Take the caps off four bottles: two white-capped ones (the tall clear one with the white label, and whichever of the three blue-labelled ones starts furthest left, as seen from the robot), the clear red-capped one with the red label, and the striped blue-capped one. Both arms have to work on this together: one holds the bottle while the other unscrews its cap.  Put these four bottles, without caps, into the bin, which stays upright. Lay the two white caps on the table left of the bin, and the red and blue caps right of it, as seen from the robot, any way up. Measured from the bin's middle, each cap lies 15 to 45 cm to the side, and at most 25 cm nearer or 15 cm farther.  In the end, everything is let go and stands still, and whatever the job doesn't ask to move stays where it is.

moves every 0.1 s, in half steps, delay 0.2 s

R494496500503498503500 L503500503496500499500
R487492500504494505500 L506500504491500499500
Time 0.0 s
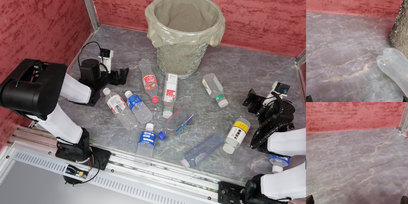C558 R612654352537524590592501462091 L462656394538538585593486465091

R468478500511486513500 L512498511480498496500
R453466499517480519500 L520488521473496495500
R438452498524474526500 L529480524466496495500
R430448499525470529500 L529488517458494495500
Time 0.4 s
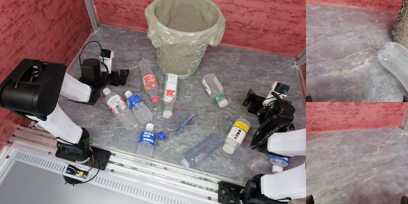C558 R610653352534524591593504464091 L462658394537544582593484466091

R422444500526468531500 L526502508448492497500
R421442498526466531500 L522510501442490497500
R418440495526464533500 L522508497440488497500
R417440493526464533500 L523512492436488499500
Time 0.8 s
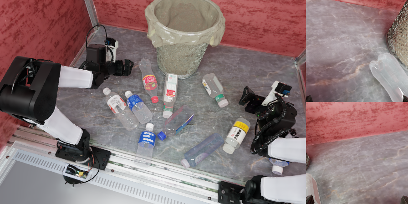C558 R601647352519518596595519477091 L468653398538555574592476470091

R415434491527462535500 L523520488433488502500
R416428489529462534500 L522522484431488503500
R417422486529462534492 L520518478431488503500
R418422484527462535493 L521514474431488503500
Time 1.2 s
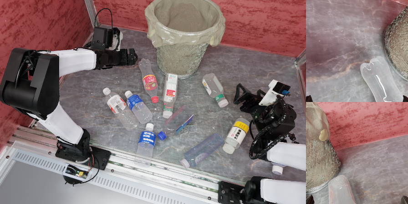C558 R589641352501511599593536495091 L473651401537571560593468481091

R418420482527460535500 L523512469431488503500
R419420479524460534500 L524510466429488503500
R419420475524460534500 L527508461429488501500
R421416472524460534500 L525506457429488501500
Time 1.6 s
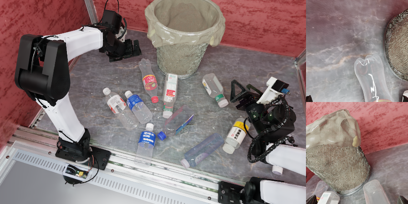C558 R577633351482499598585551515084 L477649403534585541594465495091

R425414473524460532500 L524506452430488501500
R433418472523464530500 L520506449433490502500
R448424478521470524500 L515506446442490503500
R456428482520474521500 L511506447448492503500
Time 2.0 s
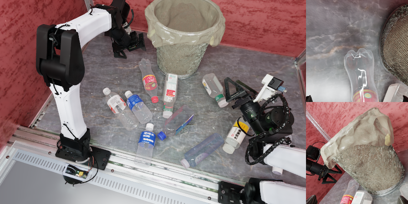C558 R565625348465489593571562534084 L481647404533592519593465509091

R463432483519478517500 L510506448454492503500
R464436487516480516500 L510504456460494501500
R470442487515484514500 L509504459465494502500
R475448490515486512500 L508504461466496501500
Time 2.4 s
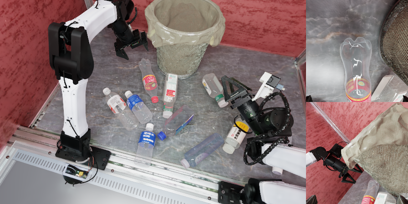C558 R559619345456481588559567545084 L484647401533594504593467519091

R480450490514488510500 L508504463471496502500
R483456493513492508500 L507504466475498502500
R483458493513492506500 L505506466475496502500
R482460491513492506500 L507506470475496502500
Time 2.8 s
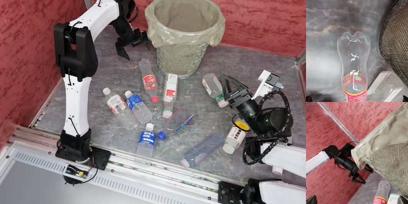C558 R555616344452477585553569549084 L485646401533594497592468523091

R483458493513490508500 L507504472475496502500
R485460494513492506500 L507506470477498502500
R490464495512494504500 L504506469480498503500
R492470496511496502500 L502506470482498502500
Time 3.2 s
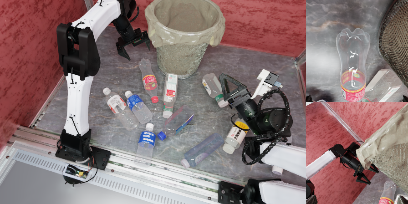C558 R554614344450474583550570552084 L486646400534594493592469525091

R492472496510496503500 L504506473484498503500
R493474498510498503500 L504506475486500503500
R493476498509498501500 L504506475486500503500
R496478499509498501500 L503506478488500502500
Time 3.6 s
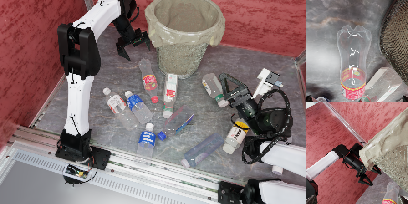C558 R553613343449473582548570553084 L486646399533594491592470526091

R500486500 L499504485490498501500
R500494500 L497502492
hold
hold
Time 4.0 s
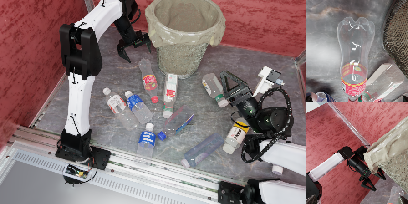C558 R552610343448469580547568557084 L486646397533594486592472528091

hold
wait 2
L498506507502502499489
L498512513503502501489
L500530530503506503494
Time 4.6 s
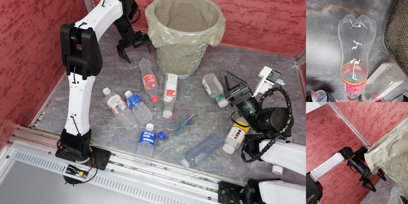C558 R552609343448469580547567557084 L486646396533593485592473529089

L500546544504508505500
L502560548505510507500
L499566540503512508500
L501564527505510507500
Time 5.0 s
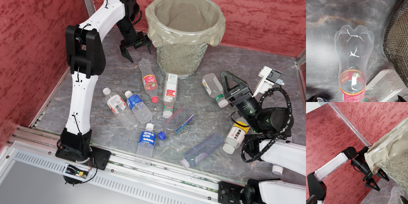C558 R552609343448469580547567557084 L488651400532594485592473528081

L503556520506508506500
L505544513508506504500
L506544511508506504500
L508542506505506502500
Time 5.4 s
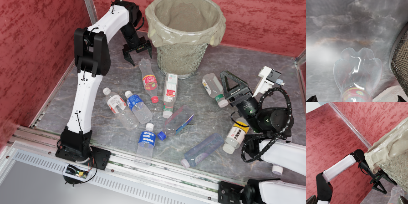C558 R552609343448469580547567557084 L488660404530594483593475526081

L508538506505506502500
L508534504505504502500
L503530503503504503500
L503530501
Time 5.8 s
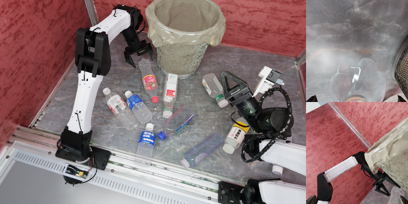C558 R552609343448469580547567557084 L489665405530594484593474525081

L505526502503504503500
L504530501
L504530499
L502528499
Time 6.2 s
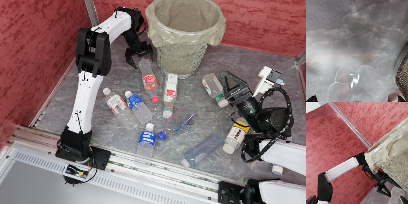C558 R552609343448469580547567557084 L490667405530594485593474524081

L500522500
L497518499
L497518497
L497516497
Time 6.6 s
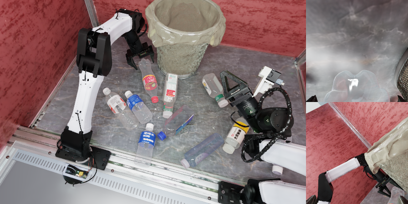C558 R552609343448469580547567557084 L491669405530594485593474524081

L499516496
L499512498
L499508498
L497506499
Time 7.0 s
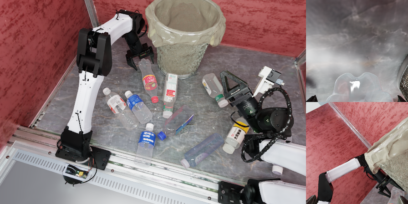C558 R552609343448469580547567557084 L490670405529594485594475524081

hold
hold
hold
hold
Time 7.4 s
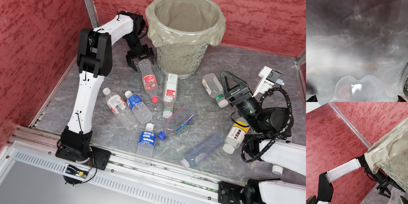C558 R552609343448469580547567557084 L490671405528595485594476523081

L500498500500500500460
L500498500500500500460
L500498500500500500470
L500498500500500500475
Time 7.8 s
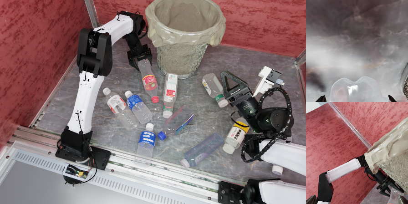C558 R552609343448469580547567557084 L490671405528595485594476523060

L500498500500500500475
L500498500500500500475
L498494501
R500500500 L498490501
R499498498499500503500 L490462501
R499496498497500503500 L480436503
R499496496498498505500 L477412502504498499490
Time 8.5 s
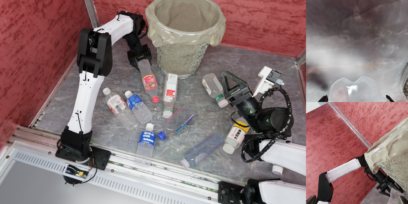C558 R552610343448469580547568557084 L490671404528595485594476523058

R499492496 L477402493503498497490
R498488494502498506500 L473402484503496497490
R497488492 L480384479508496493490
R497486492502500506500 L490366478516494490490
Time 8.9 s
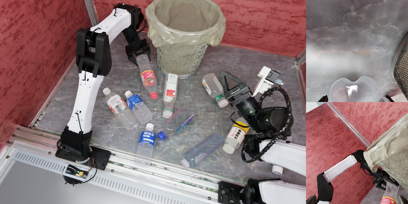C558 R552610344448470580546570555084 L488663405528595485594476523058

R497486492502500506500 L496356476521494486490
R500486494502500506500 L500358470520492485490
R501490496 L501370466518492485490
R501492496500500506500 L504384463514490485490
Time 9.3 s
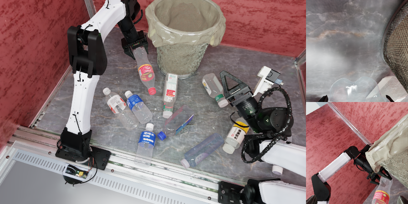C558 R552609343448469580544571556084 L487648403530595491594472522058

R501492496 L508390461515490482490
R501490496 L513388459517488481490
R501492496501500504500 L518384460519490481490
R499494496499500504500 L526380464522490478490
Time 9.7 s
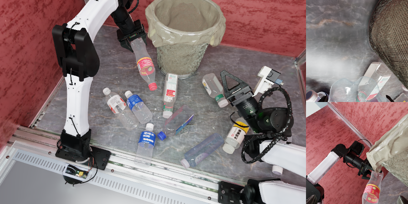C558 R552609343448469580542572555084 L486634399535594499591466522058

R499498496 L530382464524490477490
R499498498498498505500 L531384466523490475490
R499500498 L541386471527490474490
L549386477528488471490
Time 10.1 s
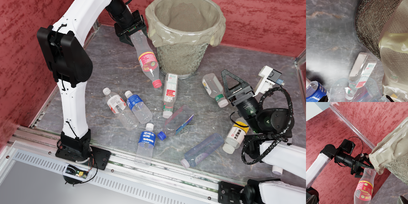C558 R551607342449467579541572556084 L488620393540591509588459522058

R499502498499498503500 L549398483527490474490
L554400492526488472490
R499500498499498503500 L559400499528488471490
L544414504526490476490
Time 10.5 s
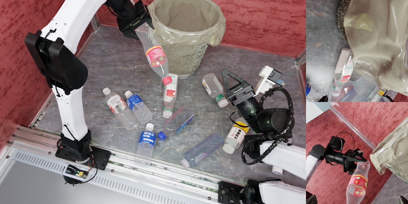C558 R551607342449467579539573556084 L495608389547586518584450520058

R499500498499498503500 L549404506529490475490
R499498496 L555394511534488471490
R499498496499498503500 L568384513538488468490
R499498496 L570386512538488468490
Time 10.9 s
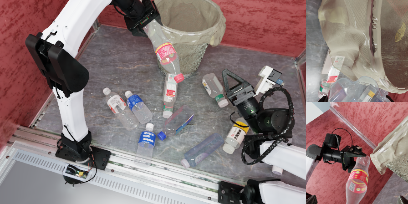C558 R551607342449467579538574555084 L503604388551583523581444520058

L553394513534490469490
R498504501497500503500 L542402517531488472490
L534410518529490473490
R500504500 L535412515527490474490
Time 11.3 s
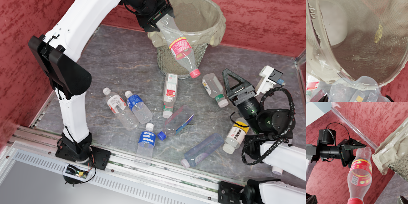C558 R551606341449466579537575556084 L513598388557576532576437516058

L534416514526492476490
R500504500 L530422513524494477490
L526424514524494477490
R499504498 L524432515520494478490
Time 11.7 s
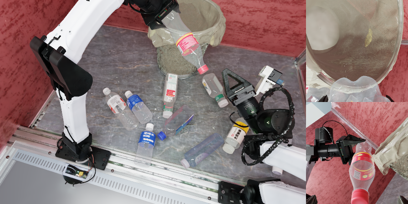C558 R551606341449466579536575555084 L517594389559572537573433514058

L525434512521494480490
R499502498498498501500 L525436510519496481490
L523438511519496481490
L517440513517496481490
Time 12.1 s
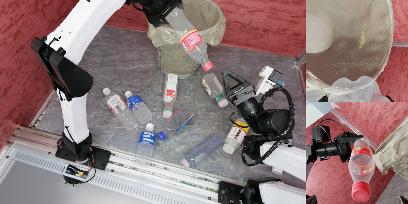C558 R551606341450466579536576555084 L520592390560569541571430512058

L513444514517496481490
L513446513516496484490
L513448513516498484490
L510448509514498485490
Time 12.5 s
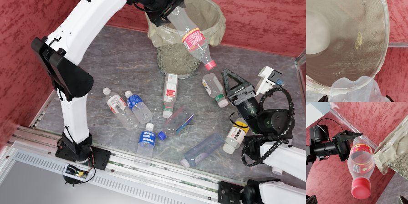C558 R551606341449467580535576554084 L521590390561567542570429512058

L510452509512498485490
L508460506511498488490
L505474502508500493490
L502488499
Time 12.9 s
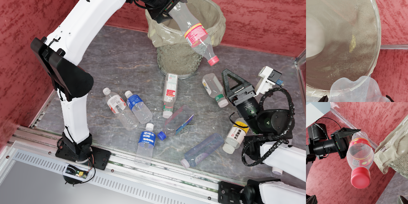C558 R551606341449467579535576555084 L522586391564563545566426510058

L497494499
L497498497
L497498497
L497498497
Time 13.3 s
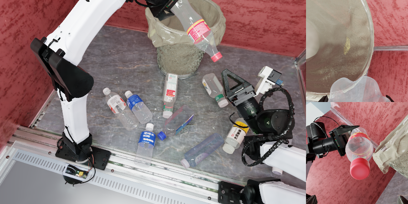C558 R551606341449467579535576555084 L523584392565560547564424508058

L497498497
L497498497
L497498497
L497498497
L497498497
L497500497
L497500497
hold
L498506501
L501510502
L501510502
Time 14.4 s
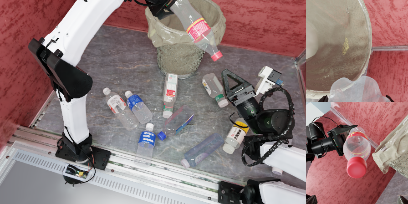C558 R551606341449467579535576555084 L522583391565559547564423507058

L501510502
L501508502
L501506502
hold
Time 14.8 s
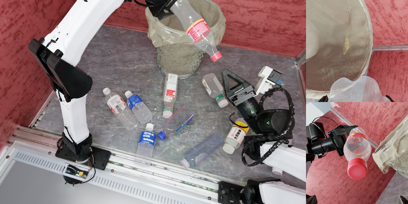C558 R551606341449467579535576555084 L522584391565559547564424507058

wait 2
R493490515
R485482531
R485482531
R483488536500502500500
R485496535
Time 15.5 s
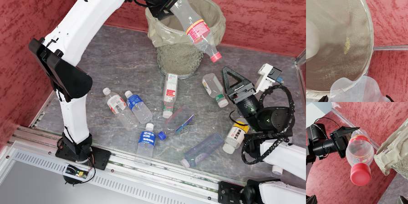C558 R550604343448465578534575556084 L522584391565560547565424507058

R483496537
R486492532
R488496527
R490498525
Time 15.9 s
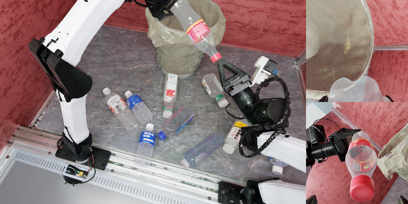C558 R547602347448465578534576556084 L522584391565560547565424508058

R490500525
R488500525
R488500525
R490502520
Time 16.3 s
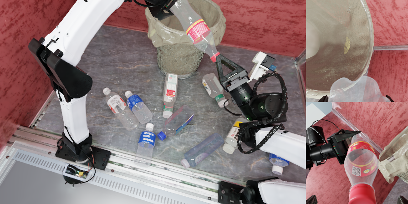C558 R546600349448465578534576556084 L522584391565560547564424507058

R494504515 L503504501
R495504510
R495504510
R495504510
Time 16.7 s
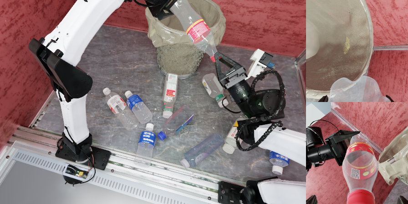C558 R545600351449465578534576556084 L522584391565560547564424507058

R497504510
R498502507
R499502504
hold
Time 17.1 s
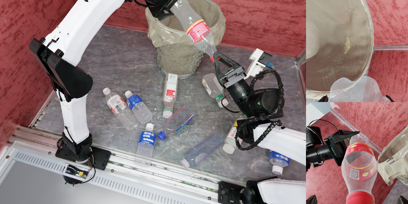C558 R544600352449466579535576555084 L523584391565560547565424508058

hold
R498500501500500500460
R500500500500498500460
R500500500500498500460
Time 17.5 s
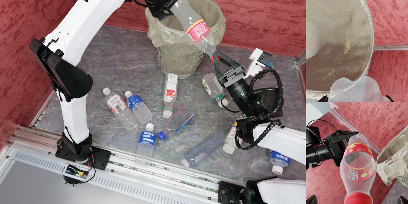C558 R544600352449466579535576555075 L523584391565560547565424508058

R500500500500498500471
R499500498501498502480
R499498498503498501488
R499498498503498501488
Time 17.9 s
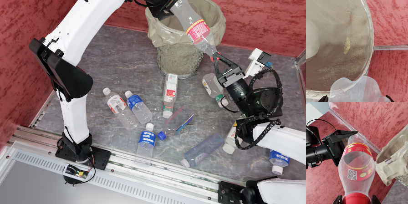C558 R544601353449467579535576555029 L523584391565560547565424507058

R499498498503498501488
R501498496514508480490
R501496496527518463490
R501496496550536430490
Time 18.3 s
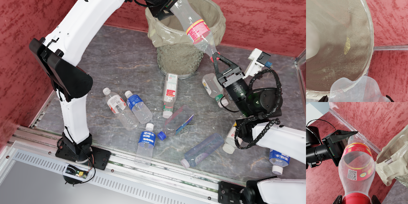C558 R544601353449466579536575555029 L522584391565560547565424507058

R499496496567548405490
R501498497577558387490
R501498497583562378490
R501498497586564375490
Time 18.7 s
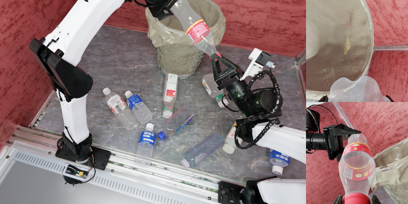C558 R545601354450465579563548561029 L522584391565560547565424507058

R501498497587564373490
R501498497587564373490
R501498497587564373490
R499498496587564373490
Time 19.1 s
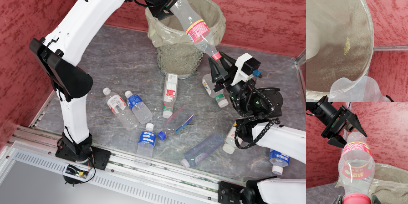C558 R547601355451463579587479545029 L522584392565560547565424507058

R499496496587564373490 L501502496
R504500488563546406490 L502502493
R508502480539528442490 L504504492
R510502480522514471490 L504504492
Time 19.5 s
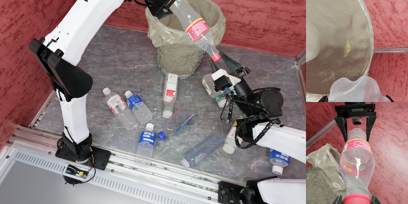C558 R550599356450461578562421501029 L522584393564559549564424508058

R509506476510508486490 L502504493
R511508477506504492490 L499504496
R512510475
R515510476 L496502501
